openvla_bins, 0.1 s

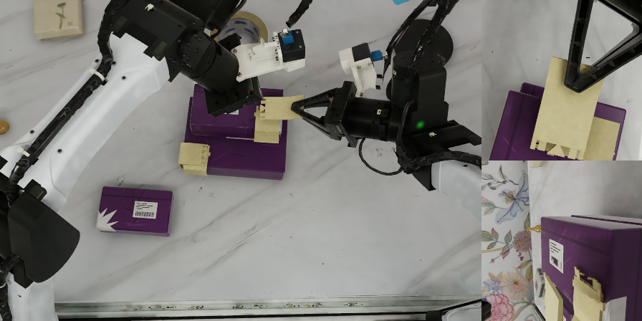R 91 -80 779, -86 -18 48, 40 35 85, 2. L 21 -95 742, 52 25 82, 16 91 -37, 0. Camera 851, 0 -35 -94

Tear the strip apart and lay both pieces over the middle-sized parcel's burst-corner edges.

127 129 131 128 128 128 0 127 129 127 128 127 127 1
